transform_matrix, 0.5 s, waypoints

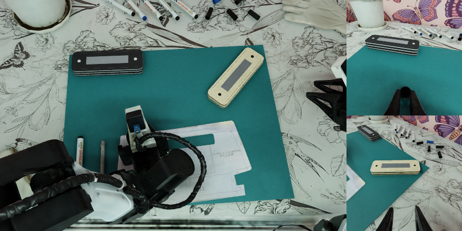R 314 -350 108, 63 62 -47, 70 -71 1, 30. L 298 33 44, 96 16 -24, 18 -98 4, 13. Camera 23 -24 712, 39 -3 -92, -7 -100 0
right matrix: 0.325 0.705 0.631 0.314 0.338 -0.709 0.618 -0.350 0.883 0.012 -0.469 0.108; gripper: 0.030
left matrix: 0.234 0.176 0.956 0.298 0.084 -0.983 0.161 0.033 0.969 0.043 -0.245 0.044; gripper: 0.013

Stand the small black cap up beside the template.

right matrix: 0.323 0.705 0.632 0.314 0.339 -0.709 0.618 -0.350 0.884 0.014 -0.468 0.108
left matrix: 0.255 0.176 0.951 0.296 0.046 -0.984 0.170 0.037 0.966 0.000 -0.259 0.028; gripper: 0.000
